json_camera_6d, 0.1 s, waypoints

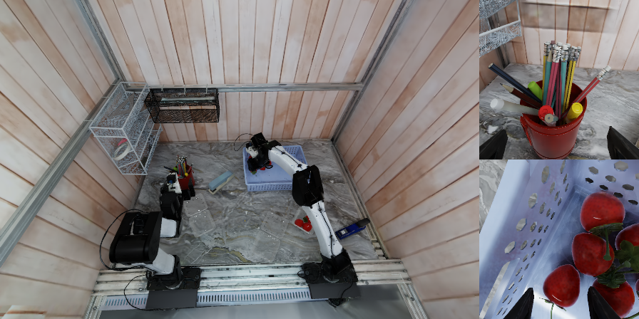R 80 41 1066, -24 38 89, 86 -34 38, 53. L -278 105 909, -10 -65 75, 99 -11 3, 94. Camera 900, -1 -63 -78
{"right": {"position": [0.080, 0.041, 1.066], "rotation": [-0.447, -0.859, 0.250, 0.862, -0.338, 0.378], "gripper": 0.053}, "left": {"position": [-0.278, 0.105, 0.909], "rotation": [-0.058, -0.752, -0.656, 0.994, -0.106, 0.035], "gripper": 0.094}}

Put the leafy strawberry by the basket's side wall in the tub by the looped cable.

{"right": {"position": [0.076, 0.050, 1.081], "rotation": [-0.449, -0.854, 0.262, 0.862, -0.337, 0.380], "gripper": 0.054}, "left": {"position": [-0.278, 0.105, 0.909], "rotation": [-0.057, -0.752, -0.657, 0.994, -0.106, 0.035], "gripper": 0.094}}
